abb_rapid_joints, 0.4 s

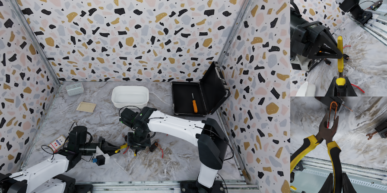R joints 57 102 82 -65 -13 56, 158 4 125, -14 18 -97, 1 -98 -19, 14. L joints -19 59 11 14 65 79, 153 89 135, 5 -97 -23, -69 14 -71, 14. Camera -145 -12 855, 66 -4 -75, -3 -100 3
T_ROB_R: MoveAbsJ [56.9,101.5,81.8,-65.4,-12.6,55.9], vmax, fine, tool0;
T_ROB_R: g_MoveTo 13.7;
T_ROB_L: MoveAbsJ [-19.0,59.4,11.3,13.9,64.8,78.8], vmax, fine, tool0;
T_ROB_L: g_MoveTo 13.9;

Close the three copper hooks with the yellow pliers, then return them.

T_ROB_R: MoveAbsJ [59.4,101.4,79.6,-61.9,-9.9,60.0], vmax, fine, tool0;
T_ROB_R: g_MoveTo 0.0;
T_ROB_L: MoveAbsJ [-16.2,62.3,10.2,14.0,68.8,85.5], vmax, fine, tool0;
T_ROB_L: g_MoveTo 0.0;
